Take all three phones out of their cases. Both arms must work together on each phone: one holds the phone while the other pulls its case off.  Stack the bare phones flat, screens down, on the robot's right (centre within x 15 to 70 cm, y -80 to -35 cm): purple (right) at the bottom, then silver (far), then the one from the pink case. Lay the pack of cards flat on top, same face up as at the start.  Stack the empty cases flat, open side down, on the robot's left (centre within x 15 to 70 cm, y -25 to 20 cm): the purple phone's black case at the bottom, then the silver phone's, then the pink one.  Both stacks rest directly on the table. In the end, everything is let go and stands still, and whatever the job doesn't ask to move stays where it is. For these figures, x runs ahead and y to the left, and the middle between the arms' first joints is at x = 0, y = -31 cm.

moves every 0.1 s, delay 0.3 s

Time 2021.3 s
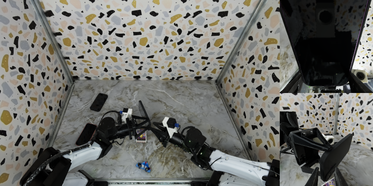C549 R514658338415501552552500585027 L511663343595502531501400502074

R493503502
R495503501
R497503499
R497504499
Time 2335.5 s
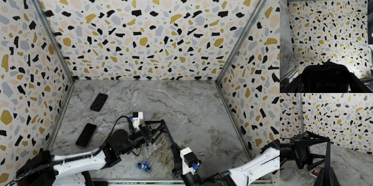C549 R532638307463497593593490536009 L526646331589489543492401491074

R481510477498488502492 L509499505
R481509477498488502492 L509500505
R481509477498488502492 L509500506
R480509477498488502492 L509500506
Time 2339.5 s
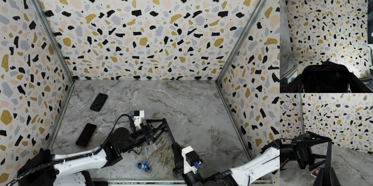C549 R532637307463497593593492537010 L527644331590488542491401491074

R483515480499490500491 L494512498499496503490
R484514481499490500491 L494510497499496502490
R485512482500490500491 L494509497499496502490
R485511483500491499491 L493508497499496502490
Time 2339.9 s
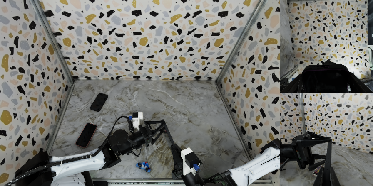C549 R531638306461497592592493538010 L526645330589489544492401491074

R486510484500491499491 L493508497499496501490
R487510484500492499491 L493508496499496501490
R488510485500492499491 L492508496500496501490
R489509487500492499491 L492508496500497501490
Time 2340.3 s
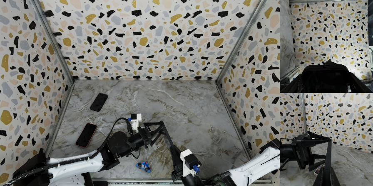C549 R530638305460497592591494540010 L524646329588490546493401492074

R489509488500493499491 L492508496500497501490
R490509489500493499491 L492508495500497501490
R491508489500493500491 L491508494499497501490
R492508490500494500491 L491507494
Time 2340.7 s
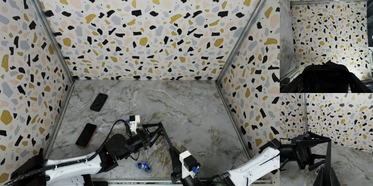C549 R529639304459497591591493541010 L523646328587490548493401491074

R493508492499494500491 L491508493
R494507494500495500491 L490507493
R495505495500496499491 L490506493500498500490
R496504497500497499491 L489505493500497500490
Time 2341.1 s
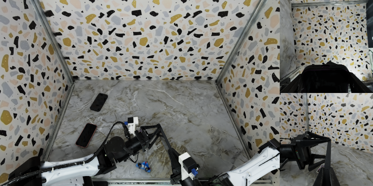C549 R528639302457497590590493543010 L521647326586490550494401491074

R497502499 L489504493500497499490
R498501500 L488504493500496499490
R498501500 L488503493499497498490
L490502495
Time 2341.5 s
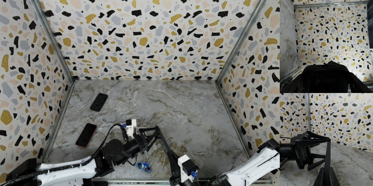C549 R527641301455497589589493545009 L519648324585491551495400491074

L493501497
R502499502 L495501497
R502498502 L495500497
R501498502 L495500497
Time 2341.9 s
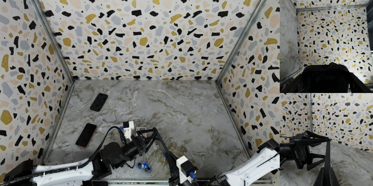C549 R526641300453498588588493547009 L517649323584492554496400491074

R501498501 L496499497
R501497502 L496499497
R502497502 L498498498
R503497502 L499498499
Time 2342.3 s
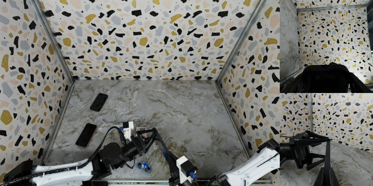C549 R526642300452498588588493548009 L517649323584492554496400492074

R503497503 L500498499
R503497503
R504497503
R504497503
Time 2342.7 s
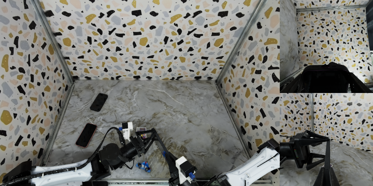C549 R525642300451498587587492549009 L516649323584491554496400491074

R504498503
R504498502
R503498502500502501514
R503498502500502501514
R503499502500502501511
R504498502499502502500 L500503500
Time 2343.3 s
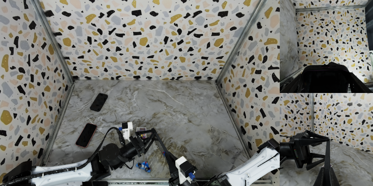C549 R525642300451498587587491549010 L516649323584491554495401491074

R503499502499502503500 L501506501501500504490
R503499502499502503500 L501507501501500505490
R503499502499502502500 L501507500501500505490
R503499501 L501507500501500504490
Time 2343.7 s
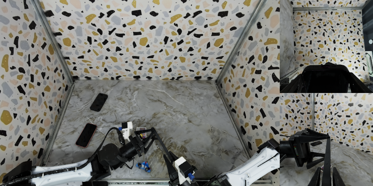C549 R525642300450498587586489549021 L516647323583488554490401492074

R502500501 L501506500501500504490
L501504500
L501503500
hold
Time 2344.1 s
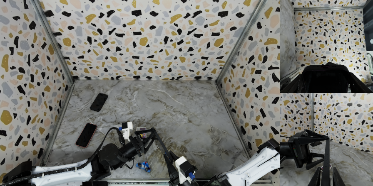C549 R525641300451498587587491548021 L516648323583489554492401492074

hold
hold
R500498500 L500498500
L500498500
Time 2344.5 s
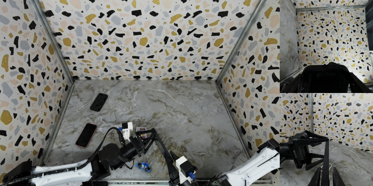C549 R526642300452498588587491548021 L516649323584491554495401491074

L500498500
L500498500
L500498500
L500498500
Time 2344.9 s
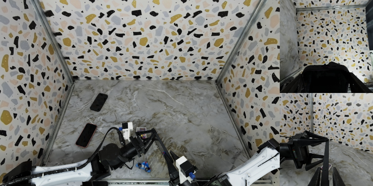C549 R526642300452498588587491548021 L516649323584491554495400491074

hold
L499494500
L498490500500498499490
L498486500
L498483501500497499490
L498481501500497499490
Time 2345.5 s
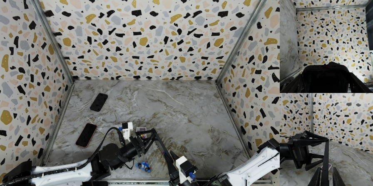C549 R526642300452498588587491548021 L516649323584491554495400491074

L498483501499497499490
L499488501499497500490
L499493502
L500497502
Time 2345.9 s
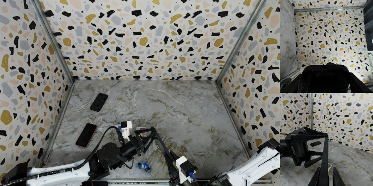C549 R526642300452498588587491548021 L515645323583490555494401491074

L500497501
L500495501
L500495501
L500495501
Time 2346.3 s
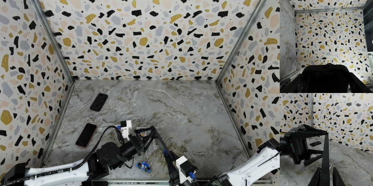C549 R526642300452498588587491548021 L515644323582491556495401491074

L500496500
hold
hold
hold
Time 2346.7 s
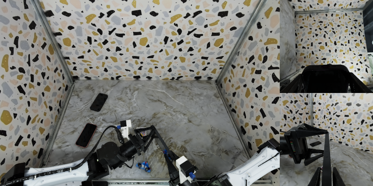C549 R526642300452498588587491548021 L515643323582491557495401491074

hold
R500500500500500500479
R500500500500500501479
R500500500500500500492
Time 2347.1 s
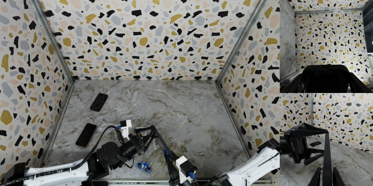C549 R526642300452498588587491548021 L515643323582491557495401491074

R499500500500500501492
R499500500500500501492
hold
hold
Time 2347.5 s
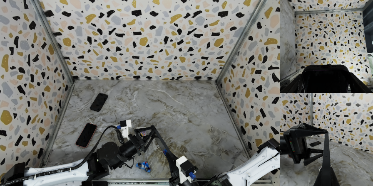C549 R526641300452498588588491548009 L515643323582491557495401491074

R500502499 L500502501
R500503500 L500503501
R500503500 L500503501
R500502500 L500502501
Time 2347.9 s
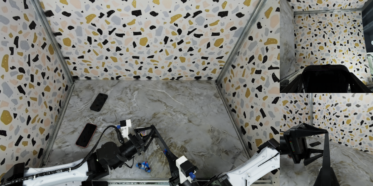C549 R526641300452498588587490547009 L515642323582490557494401491074

hold
hold
hold
L506500503500502500490
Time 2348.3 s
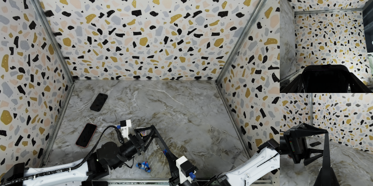C549 R526641300452498588588491547009 L515643323582491557495401491074

L510499506500504500490
L511499506500505500490
R498499499 L509498505500504501490
R496499498500497500493 L507498504
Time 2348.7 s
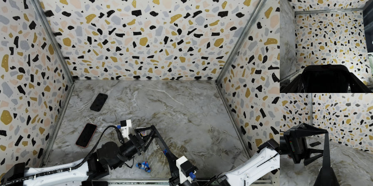C549 R526641300453498588588491547009 L516643323582491556495401491074

R495499497500497500493 L507498505
R495500497500496500493 L508499506499501501490
R495501496500496500493 L508500506
R494501495500496500493 L508499506499502502490
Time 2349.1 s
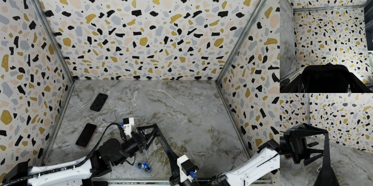C549 R527641302456497590590491544009 L518643325584491554495401491074

R493501494500495499493 L508499506
R492501493500495499493 L508500506499502502490
R492502492500494499493 L508501505499502503490
R491502491500494499493 L508501505498501503490
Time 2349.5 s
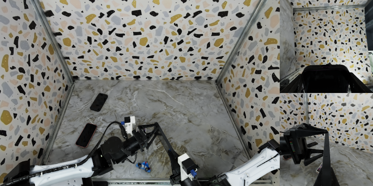C549 R528641303457497590590492542008 L519642326584491553495400492074

R491502491500494499493 L507501505498501503490
R490502490500494499493 L506502504
R490502490500494499493 L505502503
R490502490500494499493 L505502503
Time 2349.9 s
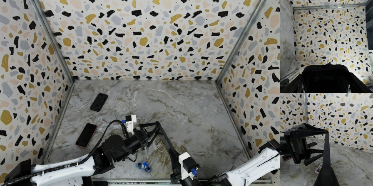C549 R529640303458497591591493542008 L520642327585492552496400492074

R490501490500494499493 L505502503
R490501490500494499493 L504502503
R490501490500494499493 L504501503
R490501490500494498493 L504501503
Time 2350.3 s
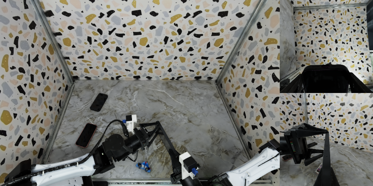C549 R529641303458497591591493542008 L520642327585493552496400492074

R490500490500494498493 L504501503
R490500490500494498493 L504500503
R490499490500494498493 L504499503
R490499490501494498493 L504499503
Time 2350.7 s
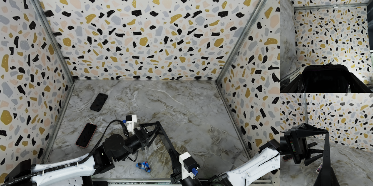C549 R529641303458497591591494542008 L520642327585493552497400493074

R490498490501494498493 L504499503
R490498490501494498493 L504499503
R490498490501494498493 L504499503
R490499490501494498493 L504499503
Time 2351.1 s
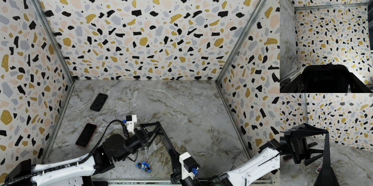C549 R529641303458497591591494542008 L520643327585494552497400493074

R490499490500494498493 L504500503
R490500490500494498493 L504501503
R490501490500494498493 L504501503
R490501490500494498493 L504501503
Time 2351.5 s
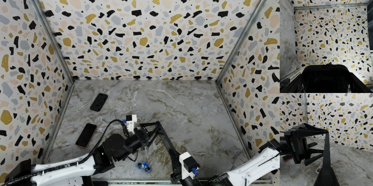C549 R529641303458497591591494542008 L520642327585493552497400493074

R490501490500494498493 L504501503
R490500490501494498493 L504500503
R490499490501494498493 L504499503
R490499490501494497493 L504499502
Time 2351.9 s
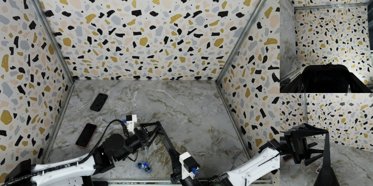C549 R529641304458497591591494542008 L520642327585494552497400493074

R490499490501494497493 L504499502
R490499489501494497493 L505499504
R490499490501494497493 L506500504
R490499490501494498493 L507500505
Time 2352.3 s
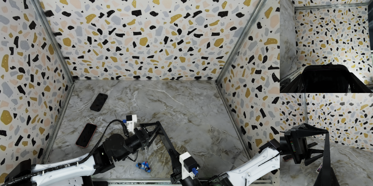C549 R529641304458497591591495542008 L520643327585494552497400493074

R490499490501494498493 L507499506499501501490
R490499489501494498493 L507497506
R490500489501494498493 L508497507499502501490
R490501489501493498493 L508498507
R489502488500493498493 L508499507
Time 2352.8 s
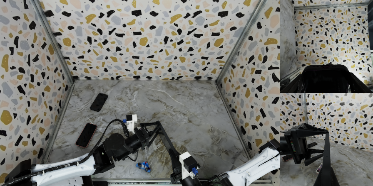C549 R529641304459497591591494541009 L521642327585494552497400493074

R489503487500493498493 L508501507499501502490
R488504487500492498493 L508502507499501503490
R488504486500492498493 L508501506499501503490
R488503486501492498493 L507501505
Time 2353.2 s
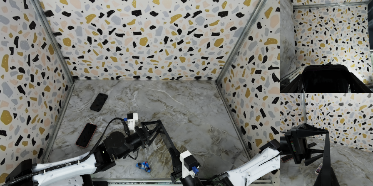C549 R530640304460497591591494540009 L521641328586494551497400493074

R487503485501492497493 L506501505
R487503485501492497493 L506500505
R487503485501492497493 L506500504
R487503485501492497493 L506500504
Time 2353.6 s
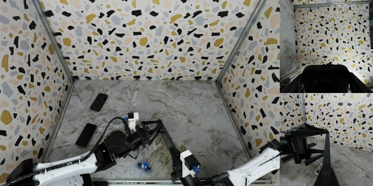C549 R530640305460497592592495540009 L522642329586495550498400493074

R487503485501492497493 L506500505
R487502485501492497493 L506500505
R487503485501492497493 L506500504
R487502485501492497493 L506500504
R487503485501492497492 L506500504
R487503485501492497492 L506500505
R487503485501492497492 L506500504
R487503485501492497492 L507500505
R487503485501492497492 L508501506
R487503485501492497492 L509501507499501502490
R487503485501492497492 L510501508498501503490
R486503484501491497492 L510501508498501503490
R486503484501491496492 L511502508498501503490
R485504483501491496492 L511503508498501503490
R485504482501491496492 L511503508498501503490
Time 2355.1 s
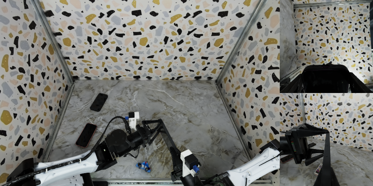C549 R530640305461497592592496539009 L523641329587495549498400493074

R484504482501490496492 L510503507498501503490
R484503481502490495492 L509503506498501503490
R483503481502490495492 L509502506
R483503481502490495492 L508502506
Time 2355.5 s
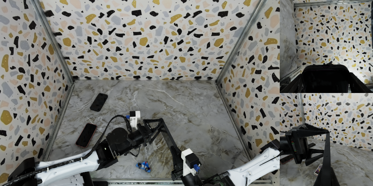C549 R531640306462497592592497538009 L524641330587496548499400494074

R483503481502490495492 L508502506
R483503480502490495492 L508502506
R483503480502490495492 L508502506
R483504481502490495492 L508503506
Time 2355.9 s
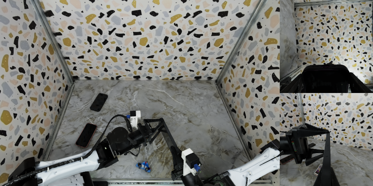C549 R531640306462497592592498538009 L524642330588497548500400494074

R483504481502490495492 L508503506
R483504481502490495492 L507503506
R483504481502490495492 L507504506
R483505481502490495492 L508504506
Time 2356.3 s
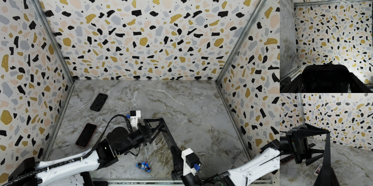C549 R531640306462497592592497538009 L524641330588497548499400494074

R483505481502490495492 L507505506
R483505481502490495492 L507505506
R483506481502490495492 L507505506
R483506481502490495492 L509506507498500503490
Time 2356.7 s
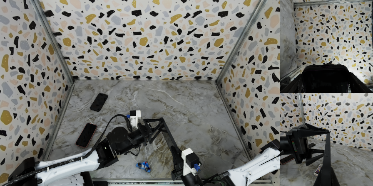C549 R531639306462497592592497538009 L524641330588496548499400494074

R483506481502490495492 L510506508498500503490
R483506481502490495492 L511507508498500504490
R483506480502490495492 L512507509498501504490
R483507480502489495492 L513508508498501504490
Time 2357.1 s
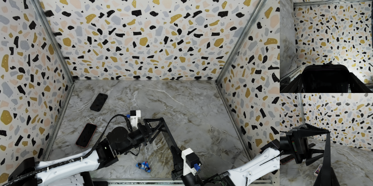C549 R531639306462497592592497538009 L524641330588496548499400494074

R483507479502489495492 L513508509497501504490
R482507479502489495492 L512508507497501504490
R481508478502489495492 L511509507498501504490
R481508478502488495492 L511509506498500504490
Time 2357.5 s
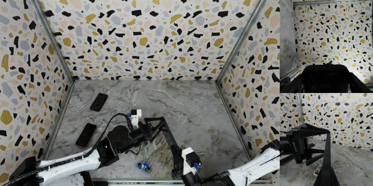C549 R532639307463497593593497537009 L525640331588496547499400494074

R481508478502488495492 L510509506498500504490
R481508478502488495492 L510509507498500504490
R481508477502488495492 L510510507498500504490
R481508477502488495492 L510510506498500504490
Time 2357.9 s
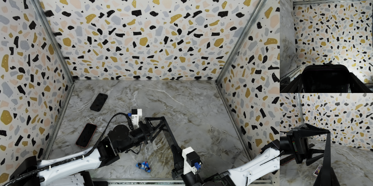C549 R532639307463497593593497537009 L525640331588497547499400494074

R481508478502489495492 L510510506498500504490
R481508478502489495492 L510510506497500504490
R481508478502488495492 L510510506498500504490
R481508478502488495492 L510510506498500504490
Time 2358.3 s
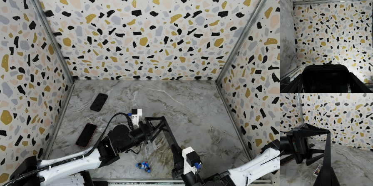C549 R532639307463497593593497537009 L525640331588497547499400494074

R481509478502489495492 L510510506498500504490
R481509477502489495492 L510510506498500504490
R481509477502488495492 L511511507497500505490
R481509478502488495492 L512511508497501505490
R481509478502488495492 L513511509497501506490
R481509477502488495492 L514512509497501506490
R480509477502488494492 L515513509497501506490
R480510476502488494492 L515514509497501506490
R479510476502488494492 L514514509497501506490
R479510475502487494492 L513514508497500506490
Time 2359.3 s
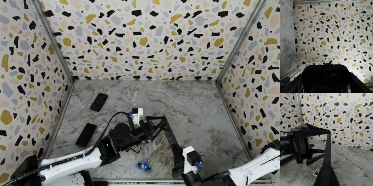C549 R532638307464497593593498536010 L526640332589497546500400495074

R479509475502487493491 L512513508497500505490
R479509475503487493491 L511513508497499505490
R479508474503487493491 L511512508497499505490
R478507474503487493491 L511511508497499505490
